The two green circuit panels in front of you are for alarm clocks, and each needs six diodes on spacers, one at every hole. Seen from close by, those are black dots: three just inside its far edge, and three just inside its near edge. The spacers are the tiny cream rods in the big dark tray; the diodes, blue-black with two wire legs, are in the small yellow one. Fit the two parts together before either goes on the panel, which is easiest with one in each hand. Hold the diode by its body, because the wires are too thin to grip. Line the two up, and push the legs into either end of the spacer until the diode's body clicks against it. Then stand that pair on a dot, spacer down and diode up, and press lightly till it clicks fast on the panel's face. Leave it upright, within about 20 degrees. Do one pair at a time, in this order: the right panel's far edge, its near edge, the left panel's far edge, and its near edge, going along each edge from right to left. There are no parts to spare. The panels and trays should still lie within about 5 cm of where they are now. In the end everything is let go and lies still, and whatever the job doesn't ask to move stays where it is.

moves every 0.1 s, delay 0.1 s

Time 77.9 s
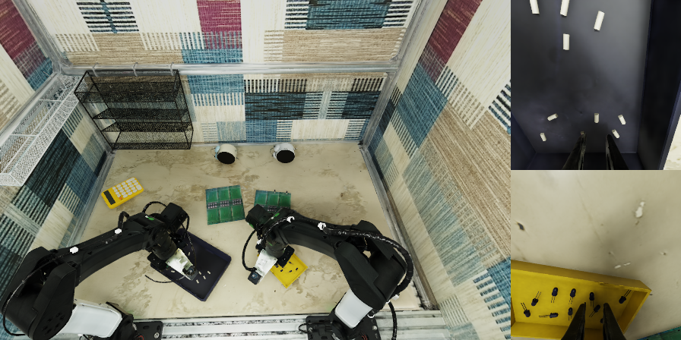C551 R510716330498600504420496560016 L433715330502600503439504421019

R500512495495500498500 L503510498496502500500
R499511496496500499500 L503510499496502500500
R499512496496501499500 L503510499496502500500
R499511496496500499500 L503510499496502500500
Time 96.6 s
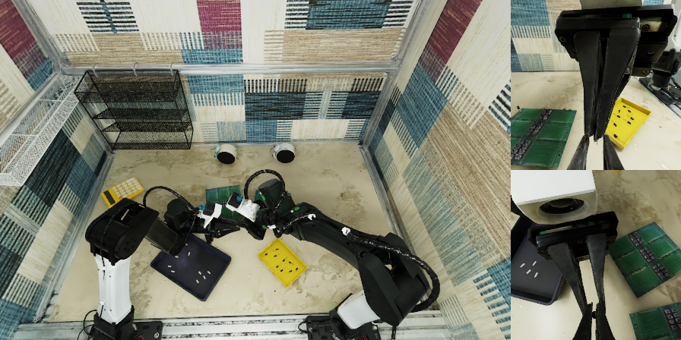C551 R483689350429566524532501595004 L485693349600501492492498400021

R504497500500505500500 L496503500
R508495504500514500500 L488502500
R511497507500521500500 L481501501
R515505520500525500500 L478500500501500507500
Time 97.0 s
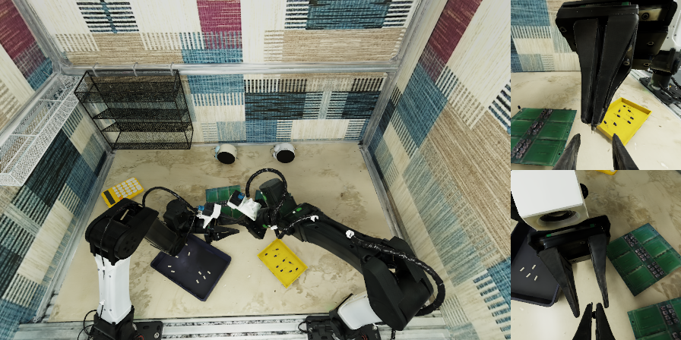C551 R484686350430565530540501592004 L482693350600501493493498400030

R517510535500527500500 L480499496504502513500
R515512537500523500500 L486500493504504514500
R515516543500524499500 L483511490502505519500
R515519546500524499500 L478523489498504523500
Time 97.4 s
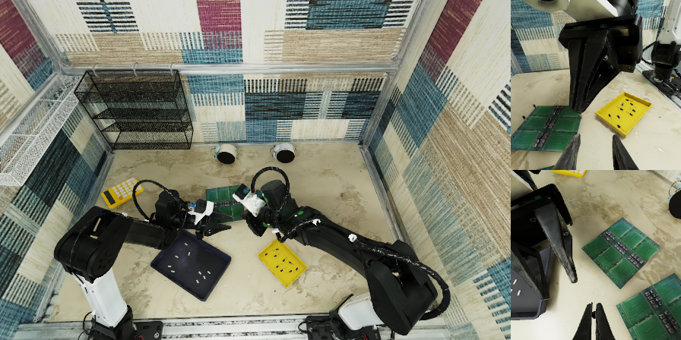C551 R487687356437565542556501583004 L478688350599510495494507400030

R513516541501521499500 L477523488497503521500
R513511545502523500500 L473518485499503523500
R511506549504524501500 L471515483500503524500
R509504546504521502500 L475514484499503521500
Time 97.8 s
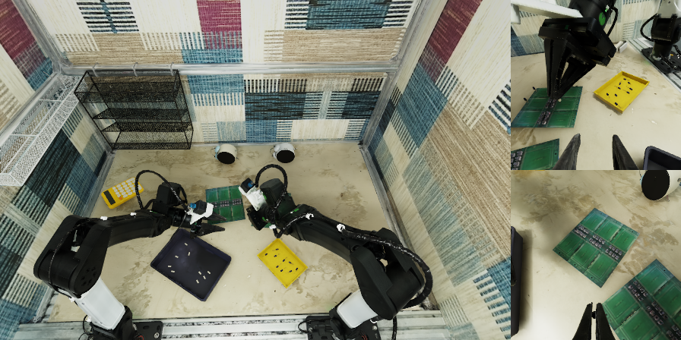C551 R491693367448567553573502569004 L471690350595531494491510401030

R512507548503523501500 L473515482499504522495
R514509549503524501500 L472514482499504523495
R512507544503522501500 L475510485500503520492
R515510545503523501500 L473508486501503520492
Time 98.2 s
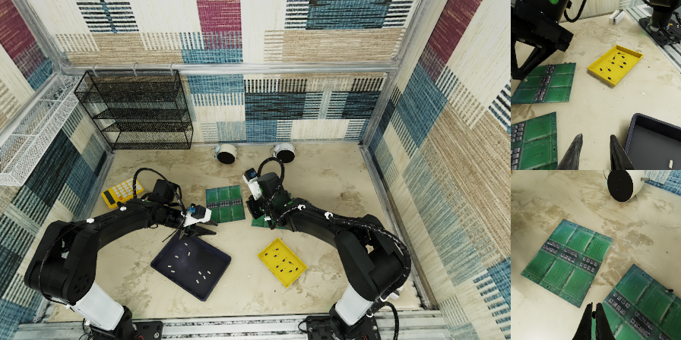C551 R494696379459566563585502553004 L465693347587550494487512402023

R517511546503524501500 L472508486501503522495
R515510543503522500500 L475507488501502519500
R517514543503523500500 L474508488501502520500
R518516540503523500500 L474509488501502520500
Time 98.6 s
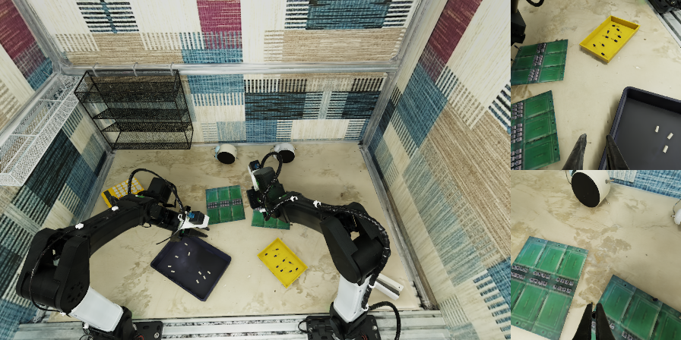C551 R497699390471566570593502537004 L458695344576565496483514403019

R518516538503522500500 L475508490501502519500
R520519530502521499500 L475508491501502520500
R519518523502519499500 L475508491502502519500
R518517519503516499500 L477508491501502518500
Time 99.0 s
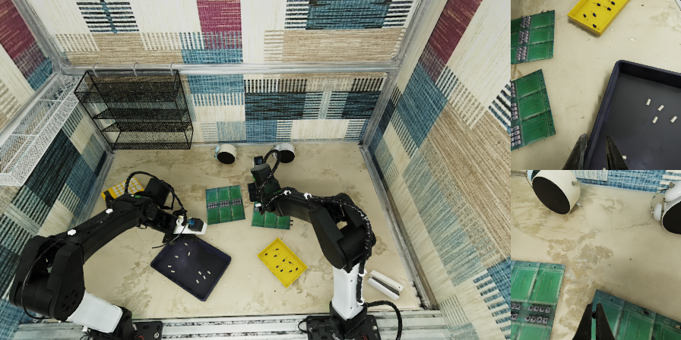C551 R500703397482566573598502522004 L452698343564577498480515403019

R515513515503513499500 L483505491500502514500
R512512512502509499500 L485506490499502512500
R509510510502507499500 L487506490498502511500
R507511509501505498500 L488506490498502510500
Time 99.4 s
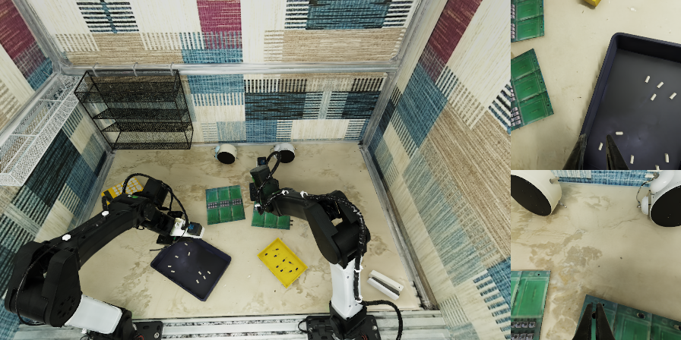C551 R502706400488565575599502514004 L447700343552586503477517404019

R507513507500505498500 L489506489498502510500
R507513507500504497500 L489506489498502509500
R507513507500504497500 L489507488497502509500
R507512507500504497500 L490507487496501508500
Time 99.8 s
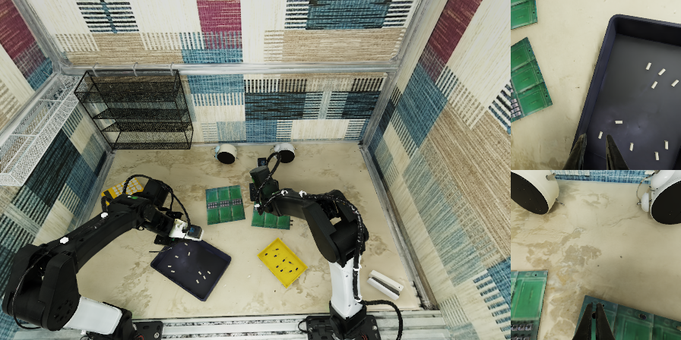C551 R502708400489566574599502513004 L444700343545589505475518405019

R507510507501504497500 L492507486495501506500
R507508507501504498500 L494506487495501504500
R507508506501504498500 L496504488494501503500
R507508506501504498500 L497504488494501502500
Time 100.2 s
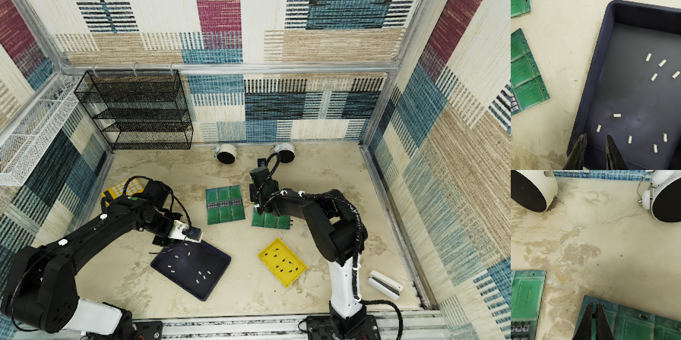C551 R502709400489566574599502513004 L443701343541591506474518405019

R507508506501504498500 L498504488494501501500
R506507505501503498500 L499503488494501501500
R504503504501503499500 L499503490495501501500
R502499503 L500503492496501501500
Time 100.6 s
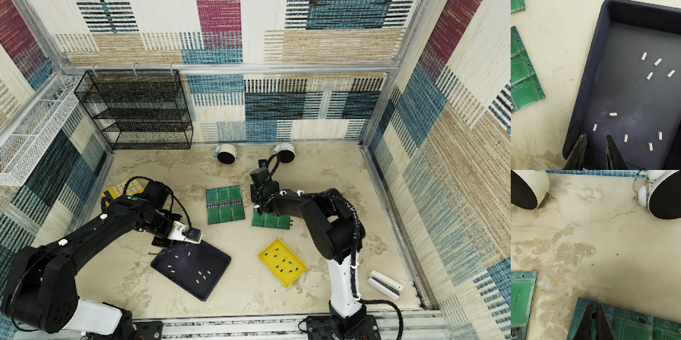C551 R504711401492566574599500510004 L442701341540592504474516405019

R500498502 L500502495
L500502498
hold
hold
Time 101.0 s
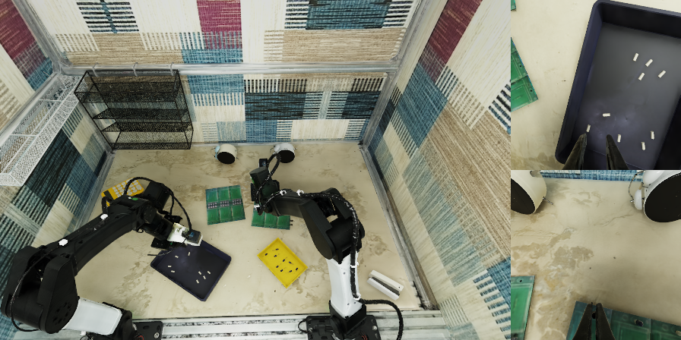C551 R504710402493565576600500509004 L442702340539592501473513405019

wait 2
R500506498498499499500
R500510498497499498500
R500511498497499498500
R500512498497499498500
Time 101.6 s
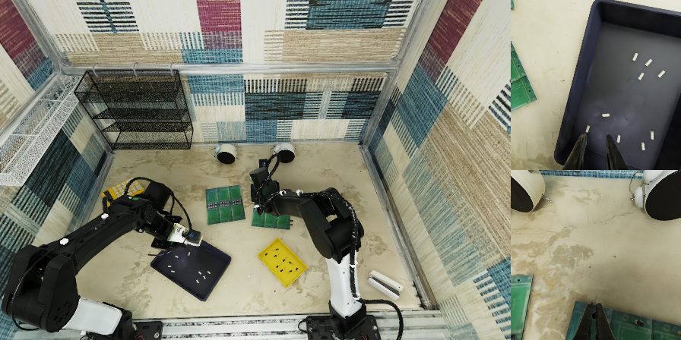C551 R504712402494566575600499509004 L442702340539592501473512405019

R501511498498499498500
R500510498
R500510498498499498500
R501510498
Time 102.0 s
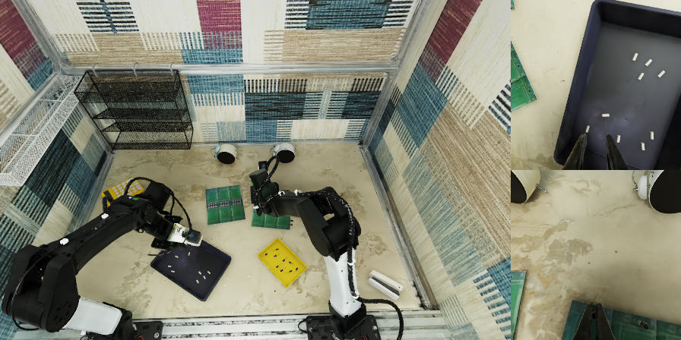C551 R504715401494567574600499509004 L442702340539592501473512404019

R501509497
R501507497
R501504497
R501504497
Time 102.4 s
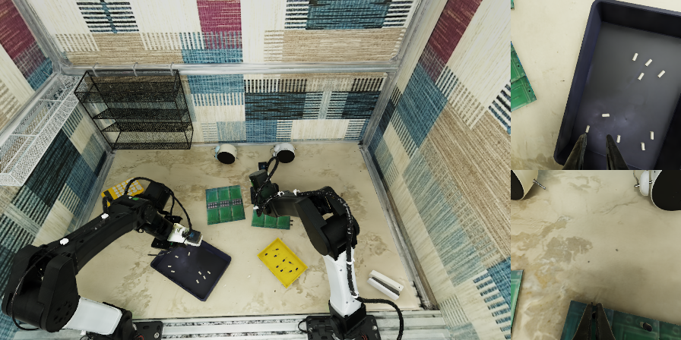C551 R504716401495568574600498509004 L442702340539592501473513405019

R501505497
R501504497
R501504497
R501504497
R501504497
R501504497
R501504497
R501504497
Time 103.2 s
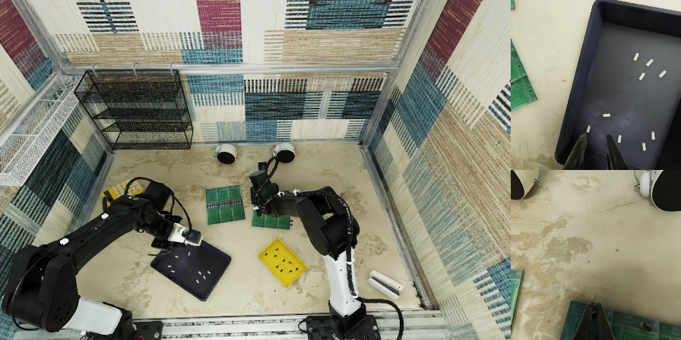C551 R504716401494567574600498509004 L442702340539592501473513405019

R501504497
R501504497
R501504497
R501504497
R501504498
R501504498
R501503498
R500503498
R501503498
R501503498
R501503498
R501503498
R501503498
R501503498
R500501499499500500515 L499500500
R500498500500500501515 L498501499501500502500
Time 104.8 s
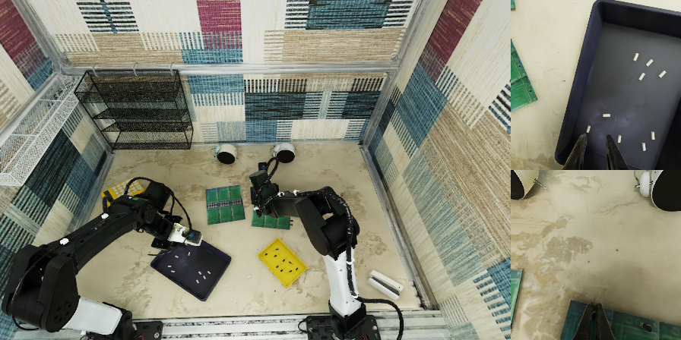C551 R504717401495568573600498509008 L442702340539592501473513405019

R499494502502500501509 L497501499501500503500
R496483508506500503500 L496502499501501504500
R495472509508500505500 L494502499502500505500
R495460510510500506500 L492503499502500507500
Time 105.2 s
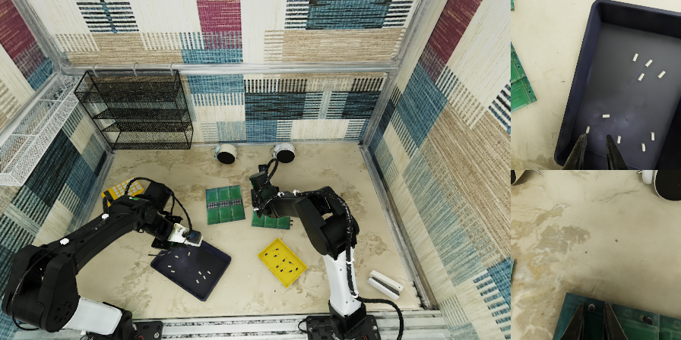C551 R505719400496570571599496510018 L442702339539592501473513405019

R495460504508493503500 L491504499502500507500
R495460499506486499500 L491503500503500507500
R495459492505481497500 L490503499503500507500
R495459489505478495500 L490502499503500508500
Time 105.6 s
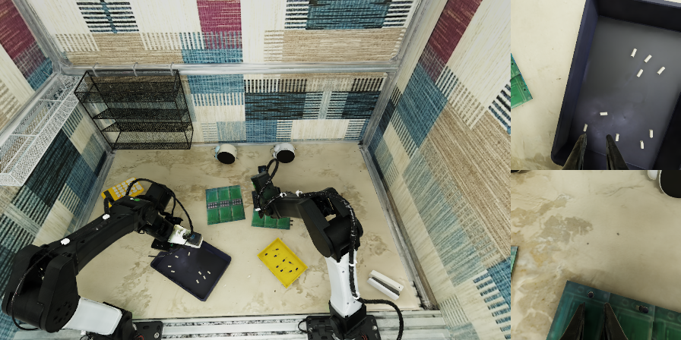C551 R506718396493573568598494517018 L441703339536593501472512405019

R494460485505476495500 L490501500504500508500
R493461484505475494500 L490500501504500507500
R493463483504475494500 L490500501504500507500
R493464483504475494500 L490499501504500507500
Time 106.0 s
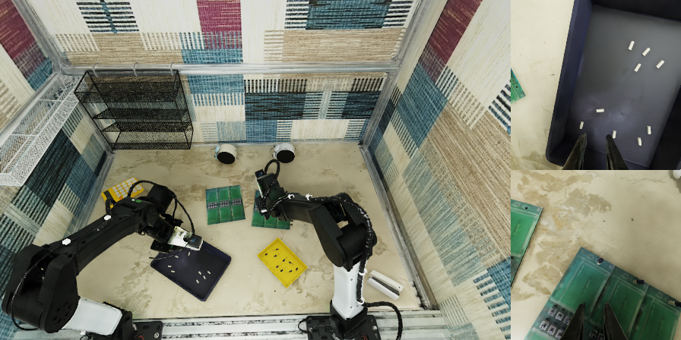C551 R507715388486578561591486539018 L440705338532595501471511405019

R494466482504474494500 L490499501505500507500
R495468481503474494500 L490499500505500507500
R495470481503474494500 L490499500504500507500
R495471481503475494500 L490499501505500507500
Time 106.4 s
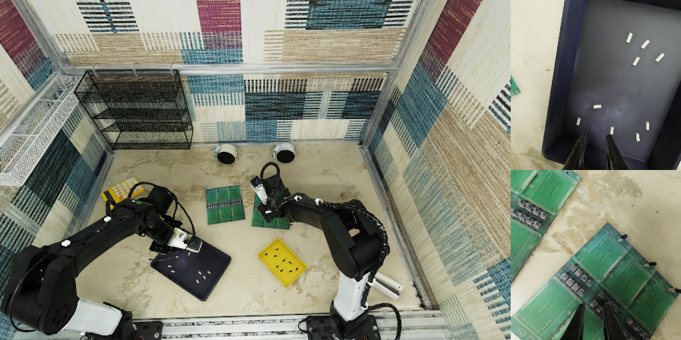C551 R508713378479584550575481564018 L438706338527596502469511405019

R495473479503475494500 L490499502504500507500
R495475478502474494500 L490499501504500507500
R495477478502474494500 L490499501505500507500
R494479478502474494500 L490499501505500508500
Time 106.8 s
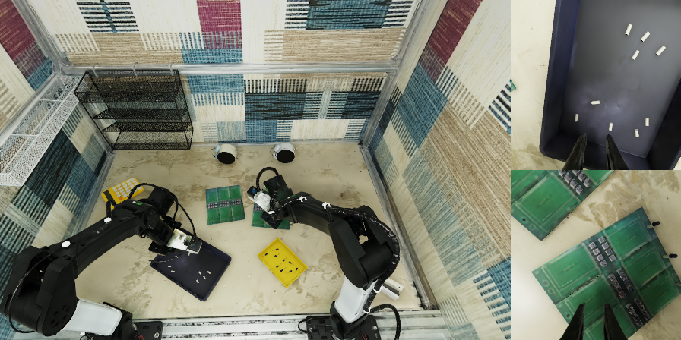C551 R509712370478589540558479579018 L437706338524597503469511406019

R494480477502474494500 L490499501505500508500
R494481477502473494500 L490499502505499507500
R493483476502473494500 L489499502504499507500
R493485476501473494500 L489499502504499507500
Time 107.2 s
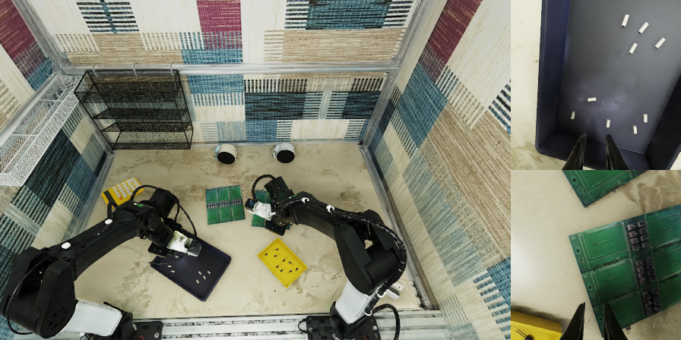C551 R511712360480594527532480593018 L436707337519598504467510406019

R494487476501474494500 L490498502505499507500
R494488476501474494500 L490499501505500507500
R494489477501474494500 L490499501505500507500
R495490478501474494500 L490498502505499507500
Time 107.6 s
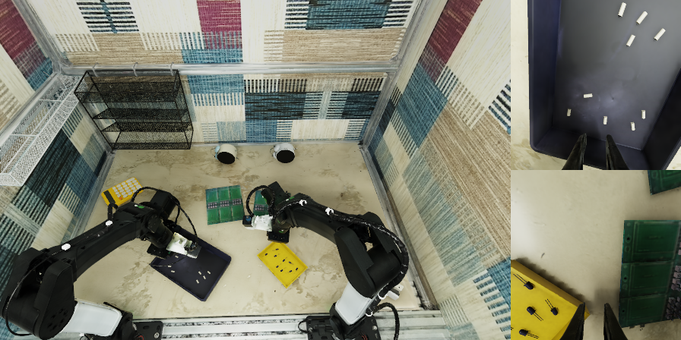C551 R511714350485598515506486599018 L434708336515599505466510406019

R496491478501474494500 L490498503505499507500
R497491480501476494500 L490498503505499507500
R497490488503482497500 L491498503504499506500
R497490492504485498500 L492497503504499505500
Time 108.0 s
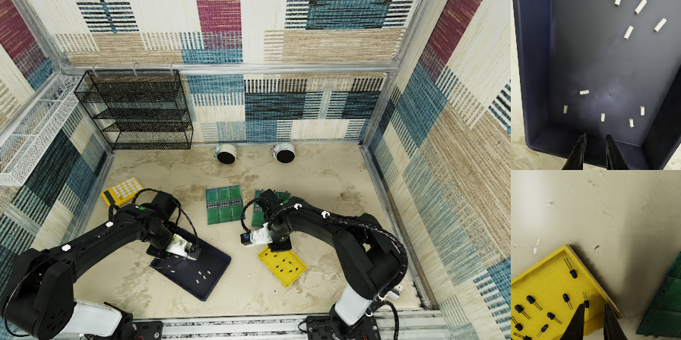C551 R512715341491599505481493598018 L433709336511599506465510407019

R497490495504487498500 L492497503504499505500
R495489495505487499500 L492497502504499505500
R495489497505489499500 L492498502504499505500
R495489499505491500500 L493497502504499504500
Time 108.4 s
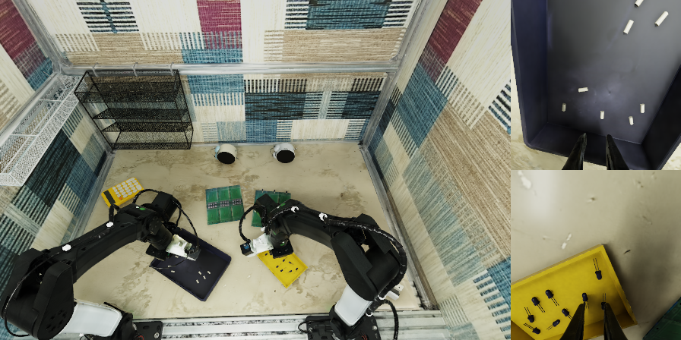C551 R512716337496600502469497595018 L432709336509599507465509407019

R495490500505491500500 L493497503504499504500
R495490500504491500500 L494496503504499504500
R495491500504490500500 L494496503504499504500
R494491501504492501500 L494496503504499504500
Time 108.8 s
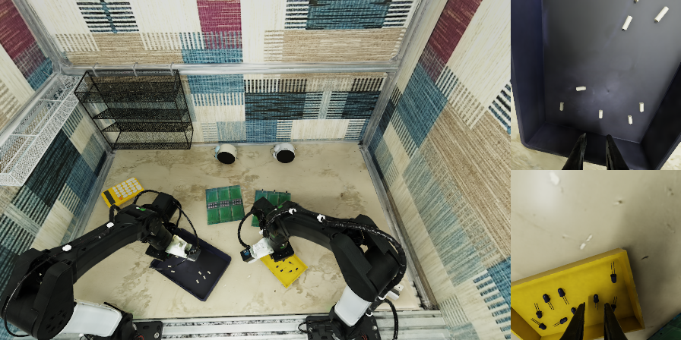C551 R513716335499600501463499593018 L432709336508599507464509407019

R494491504505495502500 L494496503504498504500
R493491506505497502500 L495497502504498503500
R493491507506498503500 L497498501502499502500
R493491508506498503500 L498500501
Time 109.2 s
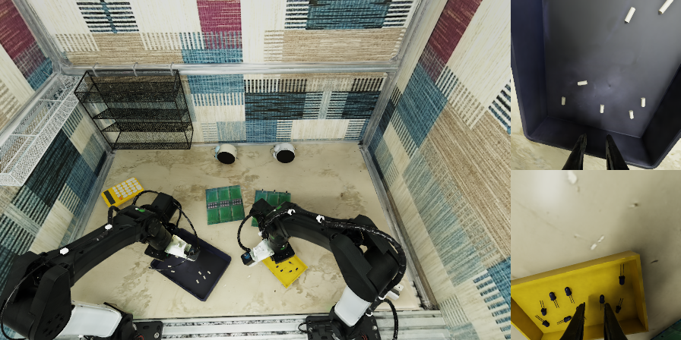C551 R513716333500600500459500591018 L431709336505599510464511407019

R492491508505499503500
R493491508505499504500
R493491508505499504500
R493492507504500504500
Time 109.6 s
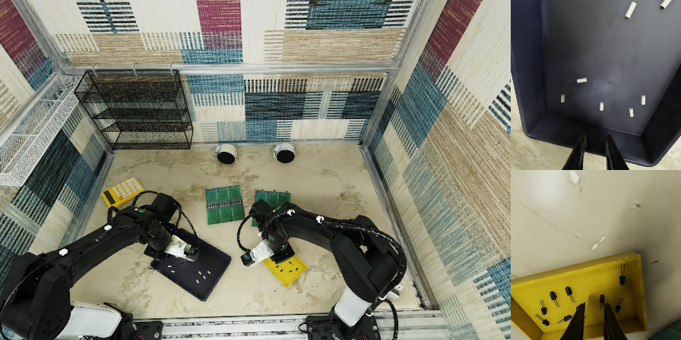C551 R513716333500600501458499591018 L431708337504599511465512407019

R495495506503500502500
R496498504
R497499503
R498499502
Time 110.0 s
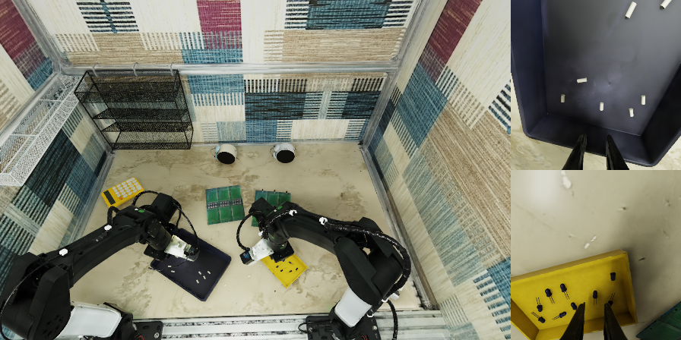C551 R512714335498600504457495590018 L431708337504599511465512407019

hold
hold
hold
R501502499
